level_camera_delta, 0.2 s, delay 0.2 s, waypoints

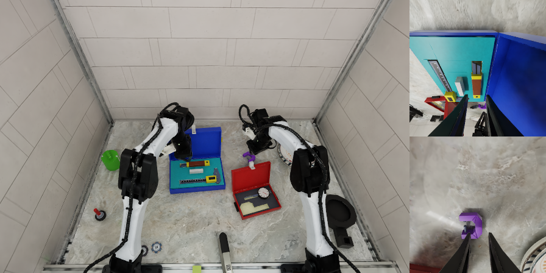R 240 837 626, -10 98 19, 87 -1 49, 29. L -70 783 553, 21 98 2, -9 -1 100, 31. Camera 886, 1 76 65, 100 -1 0

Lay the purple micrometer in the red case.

R499514498499500500499 L500501500500501500499
